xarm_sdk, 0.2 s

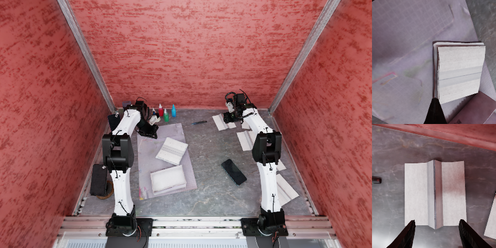R 592 -228 73, 47 12 -87, 24 -97 0, 54. L 436 227 92, 4 -39 -92, -36 -87 35, 0. Camera -118 62 891, 63 -1 -77, 0 -100 1
right.set_servo_cartesian([591.8, -228.4, 73.3, -179.9, -29.0, 14.0])
right.set_gripper_position(478)
left.set_servo_cartesian([436.4, 226.6, 92.2, 159.2, -9.9, -18.7])
left.set_gripper_position(0)

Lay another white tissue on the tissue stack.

right.set_servo_cartesian([591.1, -228.1, 68.8, -179.9, -28.6, 14.1])
right.set_gripper_position(485)
left.set_servo_cartesian([436.4, 226.6, 92.5, 159.2, -9.9, -18.7])
